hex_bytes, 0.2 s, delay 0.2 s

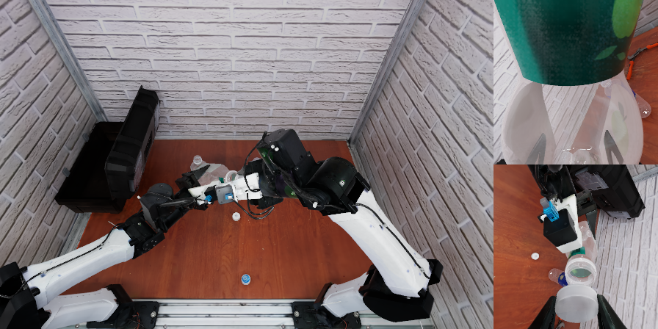R 3 492 348, -55 67 49, -20 -68 70, 40. L -94 600 440, 60 8 80, 47 77 -43, 59. Camera 893, 1 78 63, 100 -2 0

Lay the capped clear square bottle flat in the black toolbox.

8047FF8558017F9627B528008008007FB8088007EC
